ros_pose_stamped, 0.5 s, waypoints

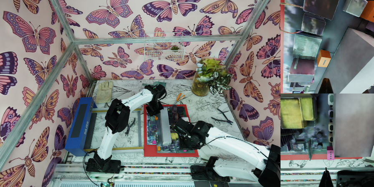R 112 -169 93, 6 1 -100, 3 -100 -1, 0. L 314 -6 82, -8 -22 -97, 40 -90 18, 0. Camera -154 45 885, 63 7 -77, 7 -100 -4
right_pose: {position: {x: 0.1121, y: -0.1687, z: 0.0933}, orientation: {x: -0.999, y: -0.016, z: -0.031, w: 0.006}}
right_gripper: {position: 0.0000}
left_pose: {position: {x: 0.3145, y: -0.0065, z: 0.0817}, orientation: {x: 0.973, y: 0.197, z: -0.059, w: 0.102}}
left_gripper: {position: 0.0000}

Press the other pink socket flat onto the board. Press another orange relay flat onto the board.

right_pose: {position: {x: 0.1164, y: -0.1720, z: 0.0697}, orientation: {x: -0.999, y: -0.004, z: -0.054, w: 0.002}}
left_pose: {position: {x: 0.3208, y: -0.0053, z: 0.0699}, orientation: {x: 0.973, y: 0.195, z: -0.054, w: 0.109}}
left_gripper: {position: 0.0001}
